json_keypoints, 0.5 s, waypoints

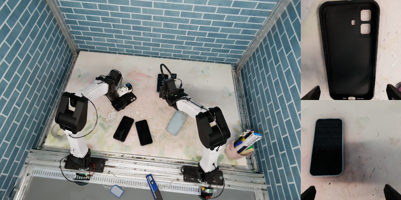R 450 -114 73, 70 -1 -72, 0 -100 2, 93. L 359 191 37, 12 -14 -98, -72 -70 1, 93. Camera -128 -24 988, 48 3 -88, 10 -100 2
{"right": {"points": [366.4, -112.7, 159.4, 450.2, -57.9, 72.4, 449.9, -171.0, 74.4]}, "left": {"points": [345.5, 207.7, 155.1, 319.0, 151.7, 37.8, 399.8, 230.7, 36.3]}}

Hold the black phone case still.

{"right": {"points": [367.1, -112.6, 160.1, 450.4, -57.4, 72.6, 449.7, -171.4, 74.3]}, "left": {"points": [351.0, 205.7, 131.9, 324.4, 149.9, 14.3, 406.6, 228.7, 13.5]}}
